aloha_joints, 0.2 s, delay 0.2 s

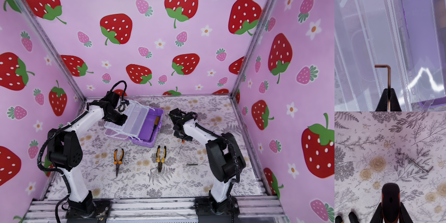R joints 27 100 69 -45 15 47, 347 -182 91, 33 -13 -93, -38 -92 -1, 22. L joints -14 112 94 -52 5 13, 435 181 124, 30 -16 -94, -46 -89 0, 4. Camera -121 -100 900, 63 2 -78, -2 -100 -3
[-0.243, 1.959, 1.639, -0.903, 0.081, 0.224, 0.04, 0.476, 1.740, 1.210, -0.791, 0.262, 0.817, 0.24]

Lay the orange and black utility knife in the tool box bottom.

[-0.243, 1.959, 1.639, -0.903, 0.081, 0.224, 0.00, 0.560, 1.853, 1.428, -0.855, 0.259, 0.844, 0.00]
